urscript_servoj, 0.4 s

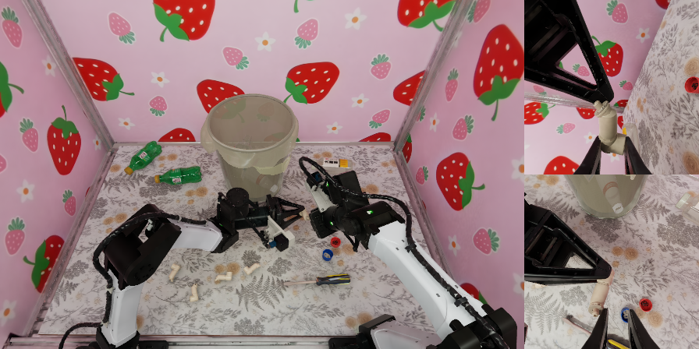R joints 21 67 58 -45 -3 -5, 284 -186 185, 53 26 -81, 45 -89 1, 22. L joints -44 119 62 52 36 81, 317 -141 163, 16 -98 -6, -21 2 -98, 22. Camera -146 -43 875, 64 0 -76, -1 -100 -1
servoj([0.3639, 1.1649, 1.0075, -0.7860, -0.0576, -0.0919]) # right
rq_move(196) # right
servoj([-0.7691, 2.0699, 1.0798, 0.9134, 0.6342, 1.4177]) # left
rq_move(196) # left

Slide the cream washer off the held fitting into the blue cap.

servoj([0.4457, 1.2188, 1.0979, -0.8613, -0.0188, -0.0368]) # right
rq_move(223) # left
